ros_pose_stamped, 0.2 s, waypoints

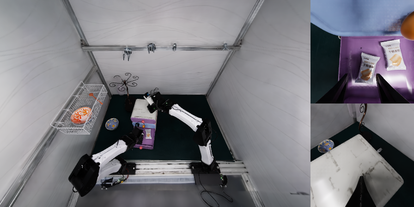R 405 109 240, 52 52 -68, 71 -70 0, 0. L 225 211 59, 53 -1 -85, -12 -99 -7, 58. Camera -111 63 903, 64 -1 -77, -1 -100 0
right_pose: {position: {x: 0.4051, y: 0.1086, z: 0.2401}, orientation: {x: -0.845, y: -0.354, z: -0.370, w: 0.155}}
right_gripper: {position: 0.0000}
left_pose: {position: {x: 0.2251, y: 0.2110, z: 0.0591}, orientation: {x: -0.958, y: 0.069, z: -0.277, w: 0.014}}
left_gripper: {position: 0.0585}

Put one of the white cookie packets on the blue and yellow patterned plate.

right_pose: {position: {x: 0.4040, y: 0.1073, z: 0.2314}, orientation: {x: -0.850, y: -0.357, z: -0.358, w: 0.150}}
left_pose: {position: {x: 0.2254, y: 0.1987, z: 0.0521}, orientation: {x: -0.960, y: 0.075, z: -0.269, w: -0.021}}
left_gripper: {position: 0.0588}
